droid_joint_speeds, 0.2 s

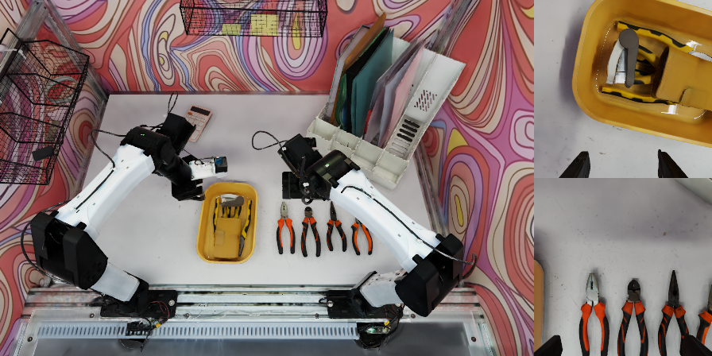R joints 39 82 77 -68 13 36, 261 -145 181, 36 -1 -93, 0 -100 1, 84. L joints -23 91 81 -72 15 55, 269 138 158, 3 -31 -95, -98 -20 3, 47. Camera -110 -45 933, 47 0 -88, 0 -100 0

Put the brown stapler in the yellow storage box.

[0.00, 0.00, 0.00, 0.00, 0.00, 0.00, 0.07, 0.00, -0.02, -0.01, 0.01, 0.00, 0.01, 0.47]
